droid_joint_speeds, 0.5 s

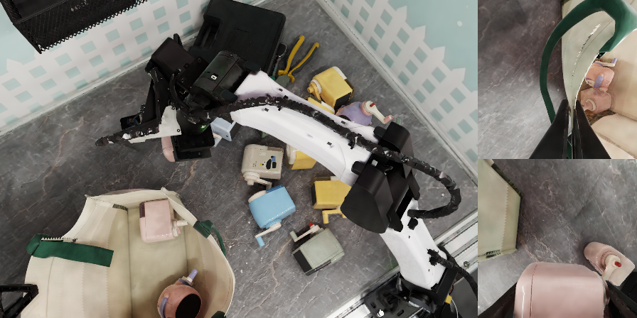R joints 23 132 127 -63 -13 -49, 470 -54 145, 23 36 -90, 95 -29 13, 79. L joints 11 105 95 -83 40 39, 342 266 194, 8 -62 -78, -45 -72 53, 3. Camera 160 1 820, 29 -18 -94, -53 -85 0

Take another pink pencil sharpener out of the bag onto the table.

[-0.01, 0.07, -0.23, 0.24, -0.04, -0.13, 0.23, 0.00, 0.00, 0.00, 0.00, 0.00, 0.00, 1.00]
